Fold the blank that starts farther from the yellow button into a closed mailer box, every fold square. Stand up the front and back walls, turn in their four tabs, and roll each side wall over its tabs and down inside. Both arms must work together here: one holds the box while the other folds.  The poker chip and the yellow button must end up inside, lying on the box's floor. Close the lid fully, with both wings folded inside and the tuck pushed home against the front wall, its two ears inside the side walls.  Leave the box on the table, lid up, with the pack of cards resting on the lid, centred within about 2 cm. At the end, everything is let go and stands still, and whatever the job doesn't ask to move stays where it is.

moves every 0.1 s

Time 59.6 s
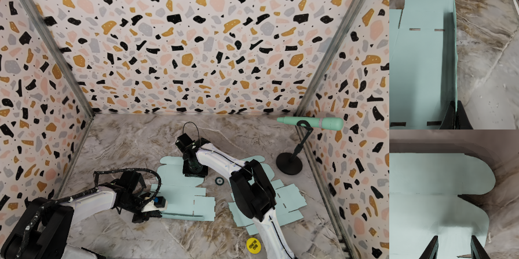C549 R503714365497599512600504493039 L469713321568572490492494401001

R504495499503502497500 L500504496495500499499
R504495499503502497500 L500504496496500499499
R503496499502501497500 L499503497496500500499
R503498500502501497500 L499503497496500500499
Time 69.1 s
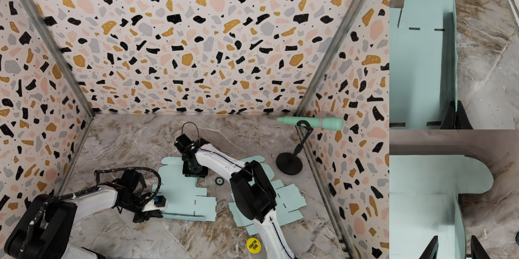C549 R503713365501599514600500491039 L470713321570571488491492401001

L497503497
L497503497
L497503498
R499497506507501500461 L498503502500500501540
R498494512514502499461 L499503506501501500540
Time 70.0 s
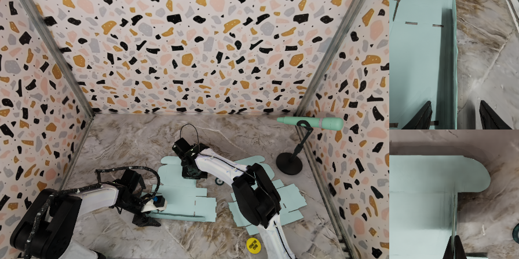C549 R503712364503597524600499492001 L469715320571569484491487401055

R502495498501501499499 L495507524510501499500
R504489495500501498499 L492512521510501501500
R504482489499501498499 L491514519508500503500
R503478485 L490515516507499505500
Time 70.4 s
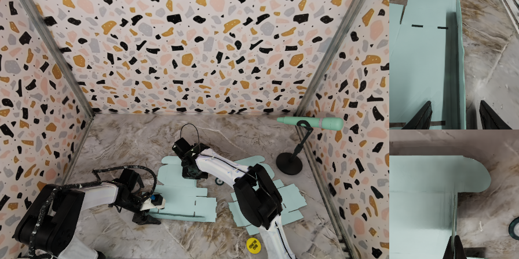C549 R504709363504597525600499490001 L469715322575564485489489401055

R501478485497501499499 L490515515506499506500
R499483483496500500499 L490515514506499508500
R498489481495499500499 L490516513505499509500
R497492480495499500499 L490516513505498509500
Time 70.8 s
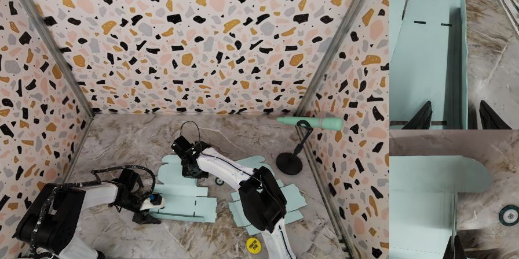C549 R504704361504596526599499489001 L469715322577563485489490401055

R497495480495499500499 L490516513505498509500
R497497480494499500499 L490515512505498509500
R497499484494498500499 L490515512505498509500
R497500484495498500499 L490515512504498509500
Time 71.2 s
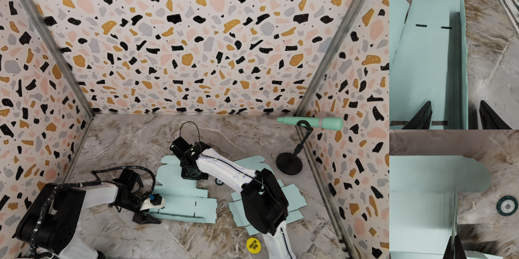C549 R504702358504597525599498488001 L469715322577563485489490401055

R496500485496497501499 L490515512504498509500
R495499486496497501499 L490515512504498509500
R496501488496497501499 L490515512504498509500
R497503491496497500499 L490515512504498509500
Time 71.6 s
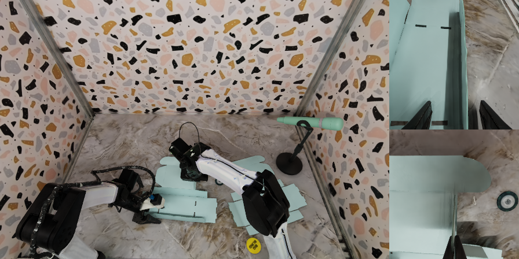C549 R503701356504597524599499489001 L469715323577563485489490401055

R497503492497497500499 L490515512504498509500
R497503492497497500499 L490515512504498509500
R497503493497498500499 L490515512504498509500
R498503493497498500499 L490515512504498509500
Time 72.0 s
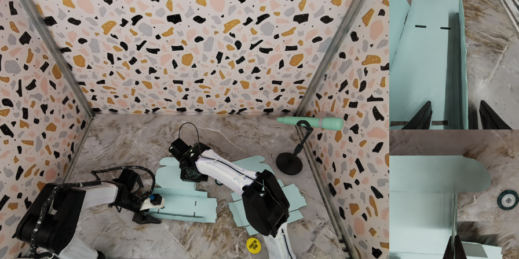C549 R503701355504597523599499489001 L469715323577563485489490401055

R498503495497498500499 L490515512504498509500
R499502497 L490515512504499510500
R499502499 L490515512504499510500
L490515512504499509500
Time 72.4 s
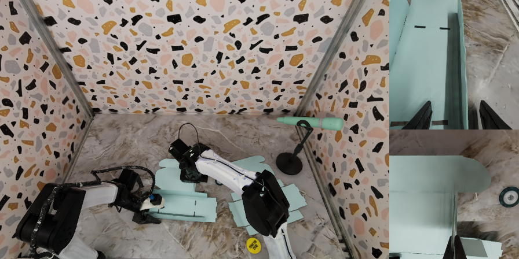C549 R503701354503598521600499490001 L469715323577563486489490401055

L490515511504499509500
L490515512504499509500
L490515512504498509500
L490515511504498509500
L490515511504498509500
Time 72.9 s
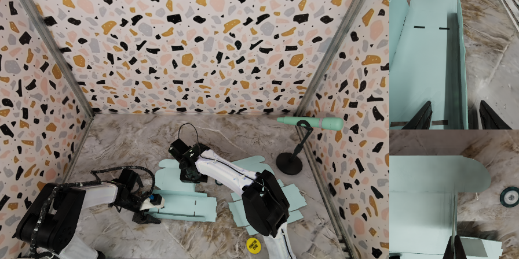C549 R503701354503598521600499491001 L469715323577563486489490401055

R500501501501500500540 L490515511504498509500
R500501501501500500540 L490515511504498510500
R500501502501501500540 L490515511504498509500
R502501504501503500517 L490514511504498509500
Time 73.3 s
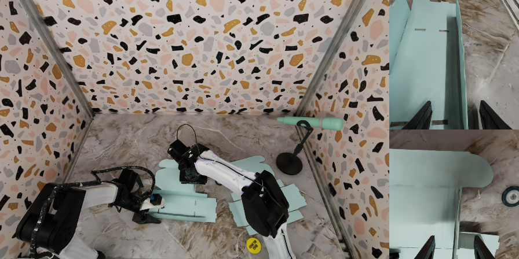C549 R502701353503598520600499494050 L469715323577563486489491401055

R503501505501503500509 L490514511504498509500
R502500504501503500500 L490514511504498509500
R501501503 L490515511504498509500
R501500503 L490515511504498509500
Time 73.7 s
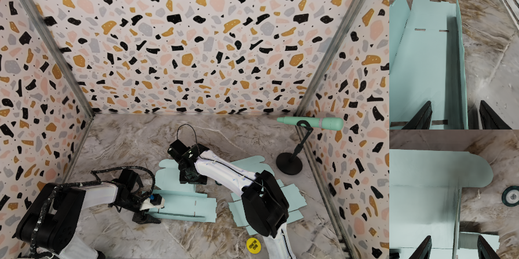C549 R502701353503598520600499493055 L469715323577563486489491401055

R496499510500499507500 L490515511504498509500
R492498517498496515500 L490515511504498509500
R496496526498495521500 L490515511504498509500
R502495530497494524500 L490515511504498509500
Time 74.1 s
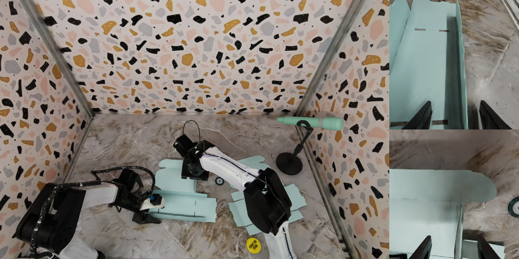C549 R502702357494598519599508493055 L469715323577563486489491401055

R504492529500490525500 L490515511504498509500
R500485528504486526500 L490515511504498509500
R497482522506483527500 L490515511504498509500
R495480518508482527500 L490515511504498509500
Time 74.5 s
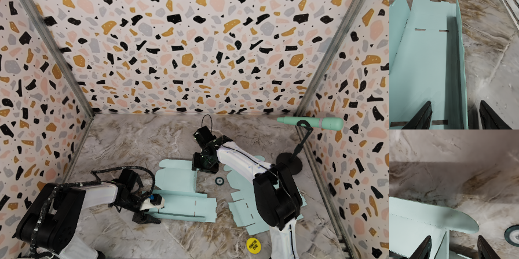C549 R508703367471594517595530497055 L469715323577563486489491401055

R496484515508483525500 L490515511504498509500
R498487514508484523500 L490515511504498509500
R497494515508488517500 L490515511504498509500
R497501515507492512500 L490515511504498509500
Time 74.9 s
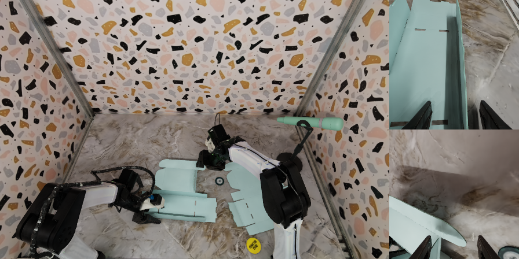C549 R511704371455587517589545507055 L469715323577563486489491401055

R488504511505496508500 L490515511504498509500
R481509506501498505500 L490515511504498509500
R477505499499497503500 L490515511504498509500
R476497493498497503500 L490514511504498509500
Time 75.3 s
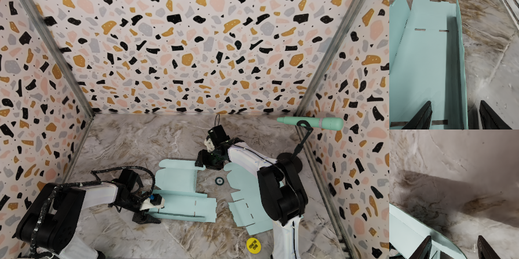C549 R508707373453586517588547508055 L469715323577563486489491401055

R477483493500497503500 L490514511504498509500
R481475495501498503500 L490515511504498509500
R492480496500502496500 L490515511504498509500
R499485496500506489500 L490514511504498509500
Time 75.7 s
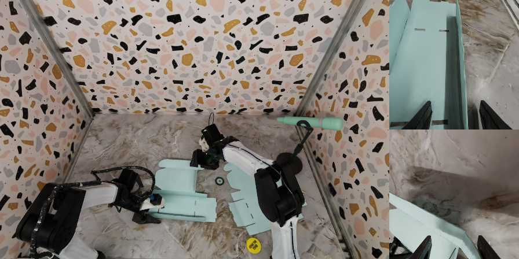C549 R504704371453587516588547508055 L469715323577563486489491401055

R501489497500507484500 L490515511504498509500
R501493497499508480500 L490515511504498509500
R499495505504509482500 L490514511504498509500
R499500509508509485500 L490515511504498509500
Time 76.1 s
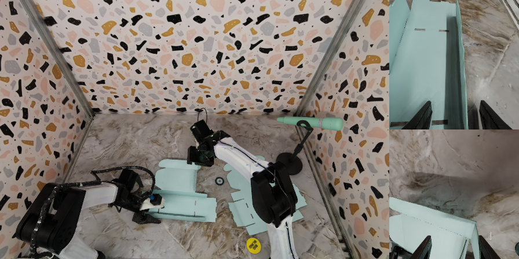C549 R501698372467592521594533504055 L469715323577563486489491401055

R502504508507507489500 L490515511504498509500
R506504508509507489500 L490515511504498509500
R508503507512508488500 L490515511504498509500
R509503505514509487500 L490514511504498509500
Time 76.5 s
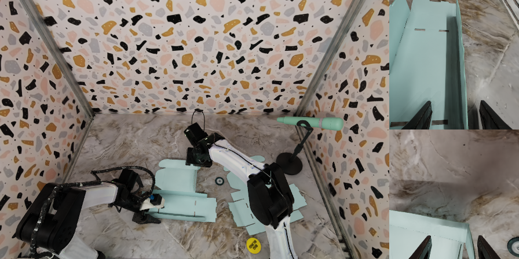C549 R503700373483594531598518498055 L469715323577563486489491401055

R508503503515509486500 L490515511504498509500
R509498504517509487500 L490515511504498509500
R510492508519509488500 L490515511504498509500
R508491506515507492500 L490514511504498509500
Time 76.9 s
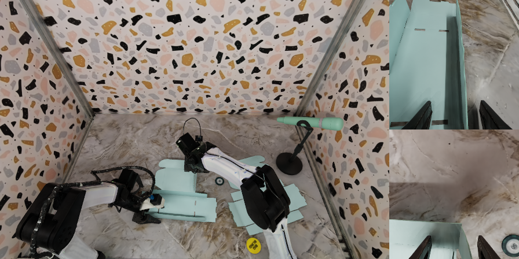C549 R505705371500592540600503494055 L469715323577563486489491401055

R504488504511504496500 L490515511504498509500
R500487503508502499500 L490515511504498509500
R500487502506501500500 L490514511504498509500
R500487502505501501500 L490515511504498509500
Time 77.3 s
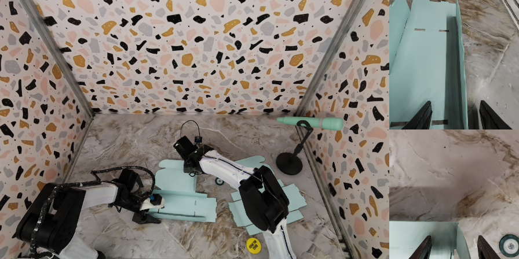C549 R505705371504590544600499492055 L469715323577563486489491401055

R500487502505501501500 L490514511504498509500
R500487502504501501500 L490514511504498509500
R500487502504500501500 L490515511504498509500
R499488502504500501500 L490514511504498509500
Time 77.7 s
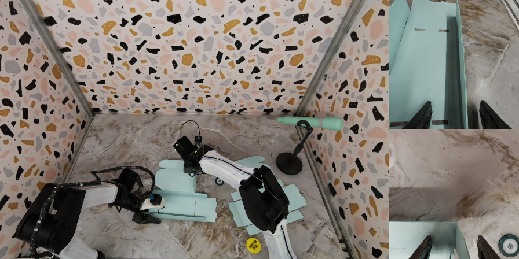C549 R505704371505589545600499492055 L469715323577563486489491401055

R499489502504500501500 L490515511504498509500
R499492502503500501500 L490514511504498509500
R500497501 L490514511504498509500
L490515511504498509500
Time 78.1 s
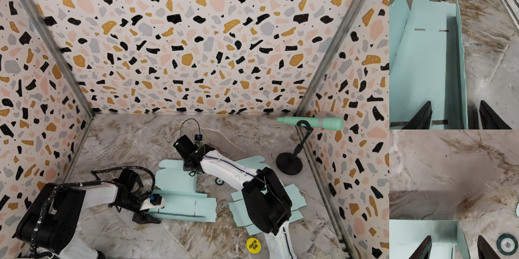C549 R505701372504588548600500492055 L469715323577563486489491401055

R500502500 L490514511504498509500
L490515511504498509500
L490514511504498509500
L490514511504498509500
R503504499498501498460 L490514511504498509500
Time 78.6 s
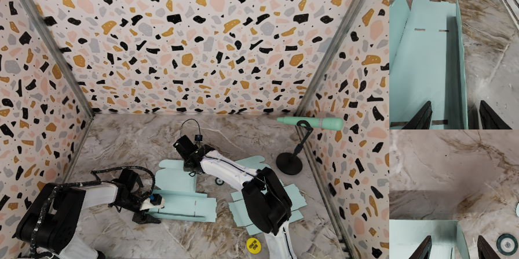C549 R505702372504588548600500491046 L469715323577563486489491401055

R506507499497502496460 L490515511504498509500
R504508501497502496463 L490515511504498509500
R501509503497502496483 L490515511504498509500
R499509504498502497500 L490514511504498509500
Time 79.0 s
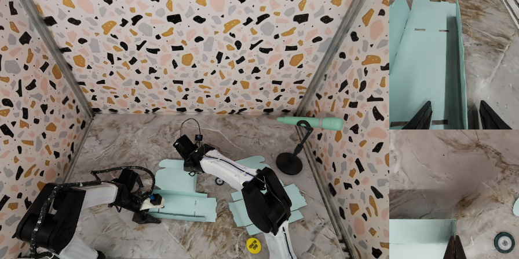C549 R506701372506588547600499491000 L469715323577563486489491401055

R500510503498502497500 L490514511503498509500
R501511499494501498500 L490514510503498509500
R502512495490500497500 L490514510503498509500
R504515491486500497500 L490514510503498509500
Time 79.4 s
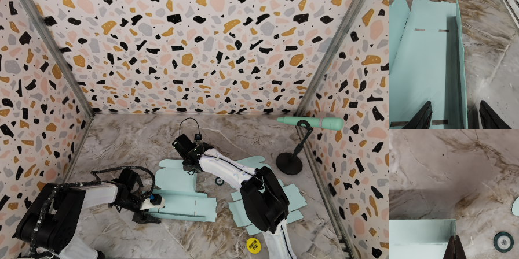C549 R506701372507589545599497490000 L469715323577563486489491401055

R503517486483499497500 L490514510503498509500
R503518486477499498500 L490514510503498509500
R504518485472498499500 L490514510503498509500
R504518485468498499500 L490514510503498509500
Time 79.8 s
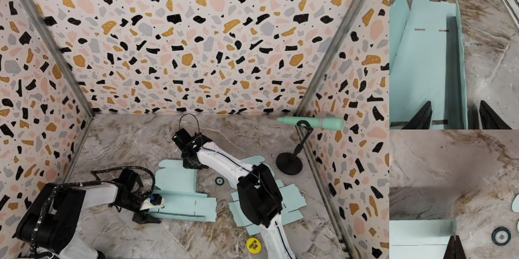C549 R506701372507594533599496491000 L469715323577563486489491401055

R505516483467499499500 L490514510503498509500
R503515486475499499500 L490514510503498509500
R503514487482499500500 L490514510503498509500
R502513490488500500500 L490514510503498509500
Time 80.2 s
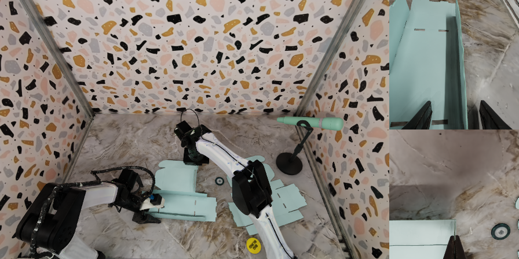C549 R506702373506598518600496492000 L469715323577563486489491401055

R500512493490500501500 L490514510503498509500
R499513497492500500500 L490514510503498509500
R498514499493500501500 L490514510503498509500
R498513500494500501500 L490514510503498509500
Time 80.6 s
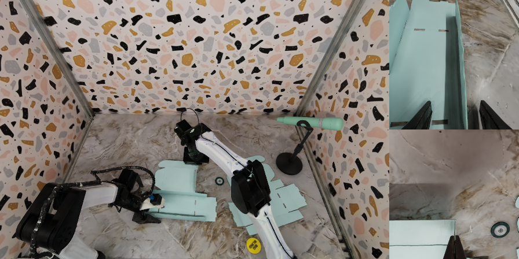C549 R505701373506599516600496492000 L469715323577563486489491401055

R498513499494500501500 L490514510503498509500
R499512499494500501500 L490514510503499509500
R499512498494500501500 L490514510503499509500
R499512498495501501500 L490514510503499509500
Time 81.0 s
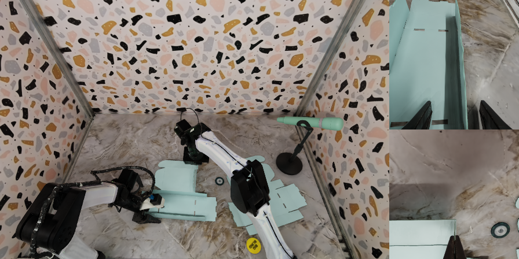C549 R505702373506599515600496492000 L469715323577563486489491401055

R499512498495501501500 L490514510503498509500
R499511498495501501500 L491514510503498509500
R499508498496500501500 L491514510503498509500
R499504497 L490514510503498509500
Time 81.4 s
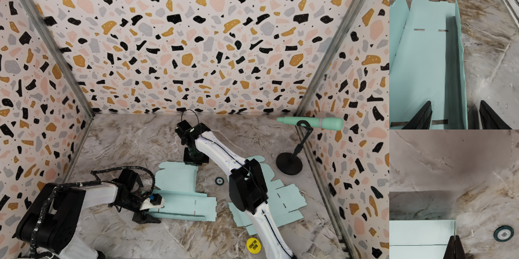C549 R505705373505599512600496492000 L469715323577563486489491401055

R499500497 L490514510503498509500
R499499497 L490514510503498509500
R499499497 L490514510503498509500
R499499497 L490514510503498509500
R500499498 L490514510503498509500
R501499498 L490514510503498509500
L490514510503499509500
L490514510503499509500
L490514510503498509500
R501499499500501500526 L491514510503498509500
R501499499500501500526 L490514510503498509500
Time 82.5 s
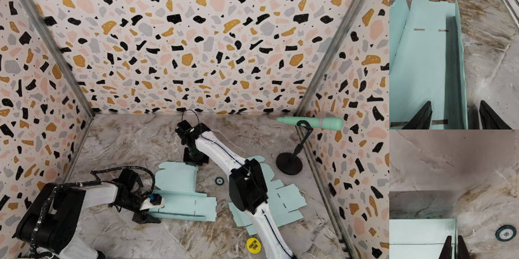C549 R505705373504599511600497491016 L469715323577563486489491401055

R501499500500500499518 L490514510503498509500
R502499501 L490514510503498509500
R502499501 L490514510503498509500
R501498503 L490514510503499509500
R502494502503499499500 L490514510503498509500
R502489501504500498500 L490514510503498509500
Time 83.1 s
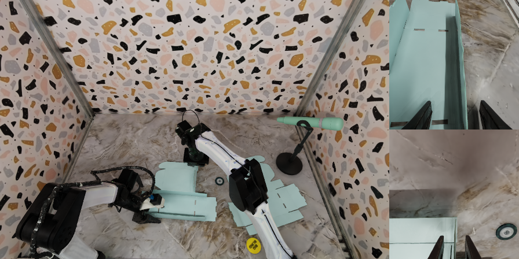C549 R505705372504599510599497490025 L469715323577563486489491401055

R502482500506500498500 L490514510503498509500
R503474498507500498500 L490514510503498509500
R501467496508500499500 L490514510503498509500
R501464495508500500500 L490514510503498509500
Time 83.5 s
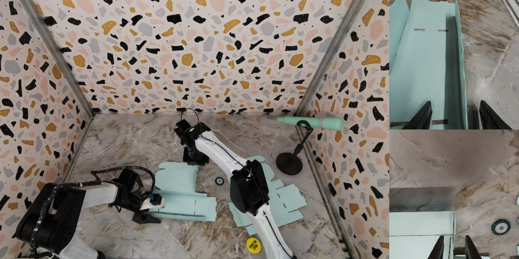C549 R505700371505599514600496491025 L469715323577563486489491401055

R501470496507500500500 L490514510503498509500
R501477497505500500500 L490514510503498509500
R501486499504500500500 L490514510503498509500
R501491500 L490514510503498509500
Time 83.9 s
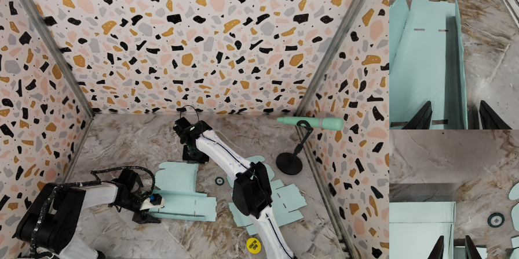C549 R505695370505598517600496491025 L469715323577563486489491401055

R501491501 L490514510503498509500
R501491501 L490514510503498509500
R501491501 L490514510503499509500
R500492501 L490514510503498509500
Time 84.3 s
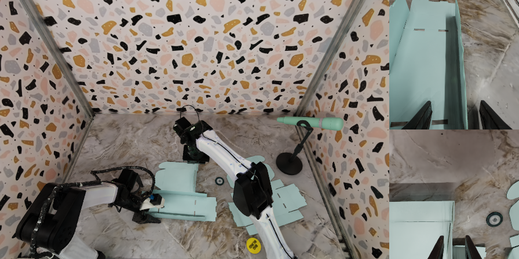C549 R505694370505598518600496491025 L469715323577563486489491401055

R499494501 L490514510503498509500
R499498501 L490514510503498509500
L491514510503498509500
R500502501 L490514510503498509500
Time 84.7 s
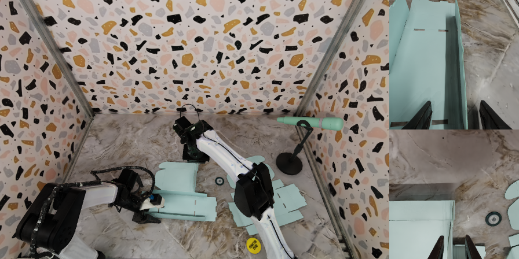C549 R505693370505598520600497491025 L469715323577563486489491401055

L490514510503498509500
L490514510503498509500
L490514510503498509500
L490514510503498509500
R497506505501500501508 L490514510503498509500
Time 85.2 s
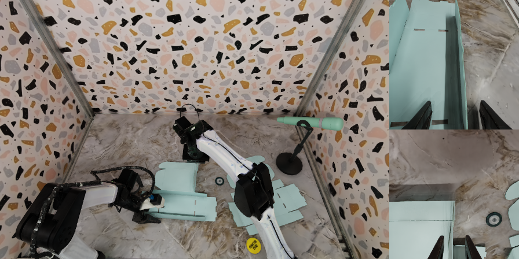C549 R505693371505598520600497491025 L469715323577563486489491401055

R494511510503500503508 L490514510503499509500
R495520511503500503505 L491514510503499509500
R497524510503500503500 L490514510503498509500
R497517508502499503500 L490514510503498509500
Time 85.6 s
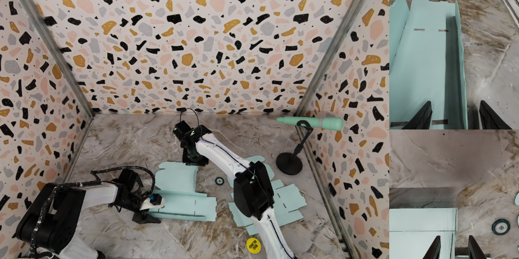C549 R505700371505598520600497491033 L469715323577563486489491401055

R496511509503499504500 L490514510503498509500
R496506510504499504500 L490514510503498509500
R498509508503499503500 L490514510503499509500
R499508508502499503500 L490514510503498509500
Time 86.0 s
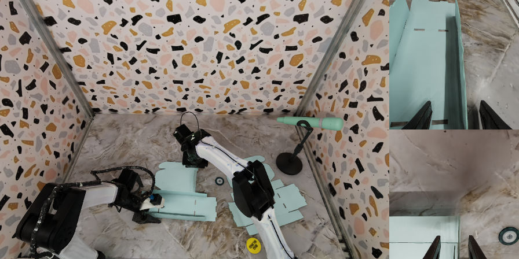C549 R504705372503598522600499491033 L469715323577563486489491401055

R499504508502499503500 L490514510503498509500
R501502506501499502500 L490514510503498509500
R503503503500499501500 L490514510503498509500
R505504500498499500500 L490514510503498509500
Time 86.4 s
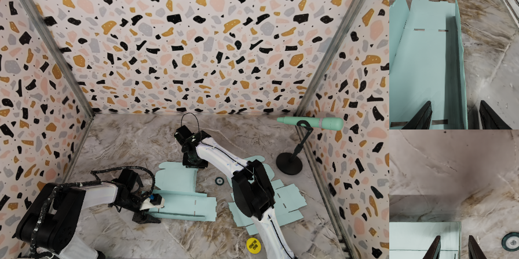C549 R504707373503597523600499491033 L469715323577563486489491401055

R506505499 L490514510503498509500
R504502500 L490514510503498509500
R503501500 L490514510503498509500
R501498502 L490514510503498509500
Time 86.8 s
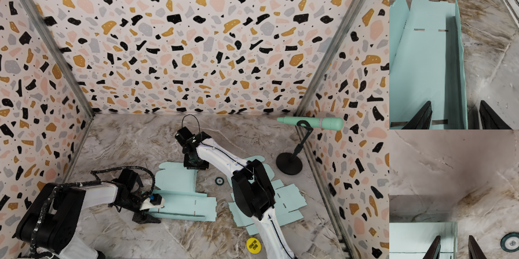C549 R505708372504598521600498491033 L469715323577563486489491401055

R501497502 L490514510503498509500
R501498502 L490514510503498509500
R501498502 L490514510503498509500
R501498501 L490514510503498509500
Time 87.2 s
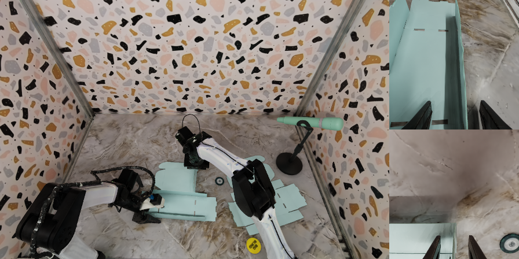C549 R506708373504598522600498491033 L469715323577563486489491401055

R500498500 L490514510503498509500
L490514510503498509500
L490514510503498509500
L490514510503498509500
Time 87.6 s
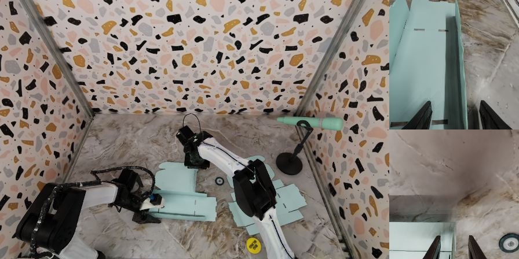C549 R506707373502598521600499492033 L469715323577563486489491401055

R499501500500500500466 L490514510503498509500
R499501500500500499466 L490514510503498509500
R500501500500500499487 L490514510503498509500
L490514510503498509500
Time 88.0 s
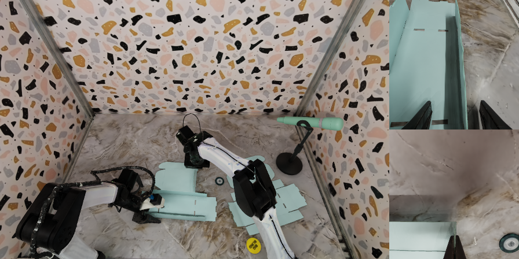C549 R505707373502598521600500492000 L469715323577563486489491401055

L490514510503498509500
L490514510503498509500
L490514510503498509500
L490514510503498509500
L490514510503498509500
L490514510503498509500
L490514510503498509500
L490514510503498509500
L490514510503498509500
L490514510503498509500
L490514510503498509500
L490514510503498509500
L490514510503498509500
L490514510503498509500
L490514510503498509500
L490514510503498509500
L491514510503499509500
L490514510503498509500
R500501501500500500526 L490514510503498509500
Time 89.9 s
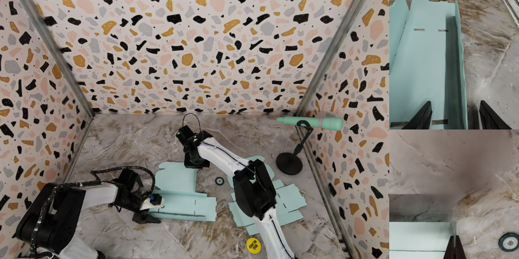C549 R506707373503598522600499492004 L469715323577563486489491401055

R500501500499500500526 L490514510503498509500
R499502500499500500518 L490514510503498509500
R499503498 L490514510503498509500
R499503498 L490514510503498509500
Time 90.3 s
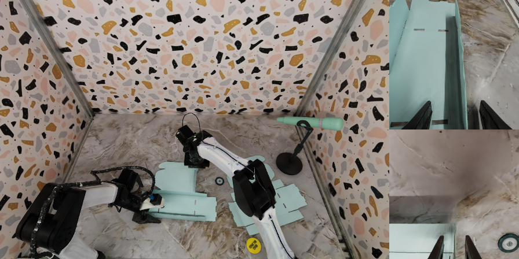C549 R506707373503597522600498492025 L469715323577563486489491401055

R499502498 L491514510503498509500
R501497495 L490514510503498509500
R502492493498500500500 L490514510503498509500
R502485491 L490514510503498509500
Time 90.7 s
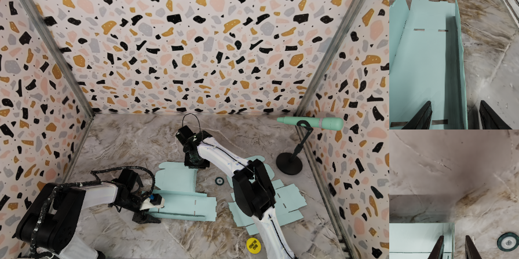C549 R506707372505598520600497492025 L469715323577563486489491401055

R501477491 L490514510503498509500
R499470492 L490514510503498509500
R499465493 L490514510503498509500
R498468494501501503500 L490514510503498509500
